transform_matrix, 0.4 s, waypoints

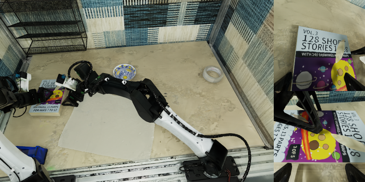R 396 277 25, 6 86 -51, 100 -9 -3, 92. L 400 385 43, 65 -35 -68, -13 -92 36, 92. Camera -136 -15 718, 60 -6 -80, -11 -99 -1
right matrix: 0.074 0.995 0.063 0.396 0.504 -0.091 0.859 0.277 0.861 -0.032 -0.508 0.025; gripper: 0.092
left matrix: 0.753 -0.127 0.645 0.400 0.146 -0.924 -0.353 0.385 0.641 0.360 -0.678 0.043; gripper: 0.092

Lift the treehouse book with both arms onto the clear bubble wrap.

right matrix: 0.016 0.990 0.143 0.393 0.411 -0.137 0.901 0.266 0.912 0.044 -0.409 0.089
left matrix: 0.751 -0.217 0.624 0.382 0.137 -0.873 -0.468 0.333 0.647 0.437 -0.625 0.089
